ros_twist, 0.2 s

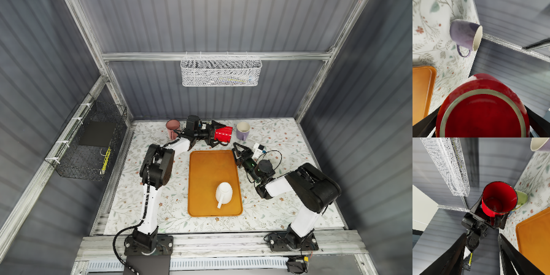R 380 -86 194, 85 52 10, 12 -1 -99, 50. L 495 -34 166, 22 -95 -23, 36 -14 92, 86. Camera -124 61 901, 63 -1 -78, -2 -100 -1

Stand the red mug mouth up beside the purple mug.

right_twist: {linear: {x: 0.000, y: 0.000, z: 0.000}, angular: {x: 0.00, y: 0.00, z: 0.00}}
right_gripper: {position: 0.050}
left_twist: {linear: {x: -0.001, y: -0.006, z: -0.001}, angular: {x: -0.02, y: 0.00, z: -0.02}}
left_gripper: {position: 0.046}
